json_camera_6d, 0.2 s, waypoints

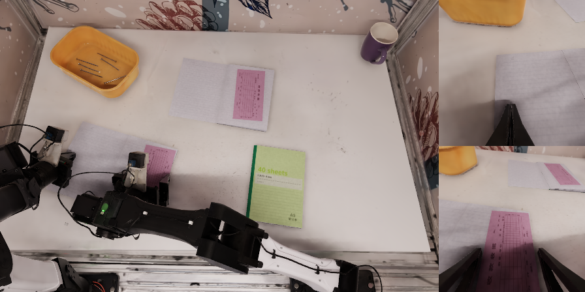R -180 79 863, 19 -47 86, 98 15 -13, 85. L -396 29 884, 22 -35 91, 93 35 -9, 0. Camera 854, 3 -39 -92
{"right": {"position": [-0.180, 0.079, 0.863], "rotation": [0.070, -0.868, -0.492, 0.979, 0.155, -0.133], "gripper": 0.085}, "left": {"position": [-0.396, 0.029, 0.884], "rotation": [0.287, -0.867, -0.408, 0.932, 0.351, -0.093], "gripper": 0.000}}

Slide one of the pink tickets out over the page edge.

{"right": {"position": [-0.176, 0.069, 0.838], "rotation": [0.038, -0.888, -0.457, 0.977, 0.130, -0.171], "gripper": 0.086}, "left": {"position": [-0.394, 0.037, 0.888], "rotation": [0.281, -0.878, -0.387, 0.932, 0.345, -0.107], "gripper": 0.000}}
